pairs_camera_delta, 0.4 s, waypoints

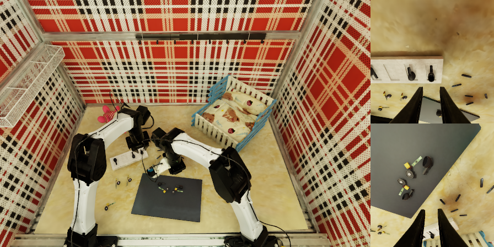R -48 207 885, -1 62 78, -46 -70 55, 22. L -217 127 968, 0 64 77, 92 -31 26, 29. Camera 885, 0 -64 -77

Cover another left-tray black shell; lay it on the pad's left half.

R: position x=+27 y=-60 z=+66 rotation rx=-1.2 ry=+34.3 rz=+41.0 grip=-1 | L: position x=+0 y=+0 z=+0 rotation rx=+0.2 ry=+0.1 rz=+0.0 grip=+1
